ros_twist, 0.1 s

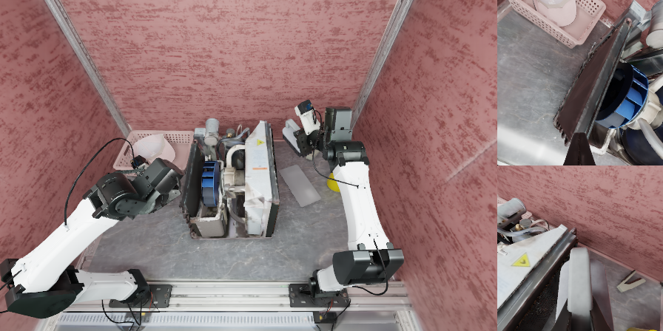R 418 -231 374, 79 36 -49, 47 -87 12, 15. L 236 177 314, 64 7 -76, 45 -84 30, 0. Camera -121 -68 885, 62 0 -79, 0 -100 0

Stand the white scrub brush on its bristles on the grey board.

right_twist: {linear: {x: 0.041, y: -0.077, z: -0.222}, angular: {x: 0.11, y: 0.24, z: -0.13}}
right_gripper: {position: 0.000}
left_twist: {linear: {x: 0.000, y: 0.000, z: 0.000}, angular: {x: 0.02, y: -0.02, z: 0.01}}
left_gripper: {position: 0.000}
